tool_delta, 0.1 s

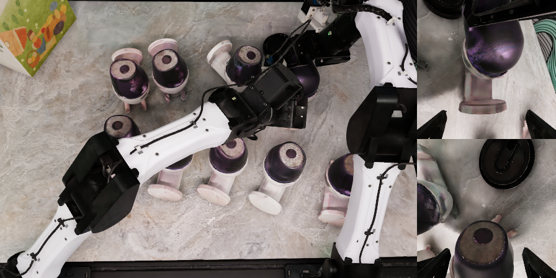R 242 729 480, -33 94 5, 91 31 28, 87. L 187 735 365, 54 73 42, 84 -46 -29, 93. Camera 828, 2 93 37, 100 -2 0

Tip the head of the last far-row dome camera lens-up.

R508498504498506498499 L485497532501499500501
